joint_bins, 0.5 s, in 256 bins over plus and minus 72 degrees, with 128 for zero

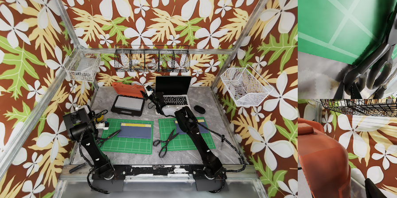R joints 32 153 110 51 -11 -9, 581 110 148, 72 68 13, 66 -73 18, 49. L joints 29 117 74 -72 -6 85, 216 447 17, -43 -10 -90, -75 -51 42, 12. Camera -115 68 878, 63 -1 -78, 0 -100 1

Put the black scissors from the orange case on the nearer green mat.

128 128 128 128 128 128 131 128 128 128 128 128 128 0
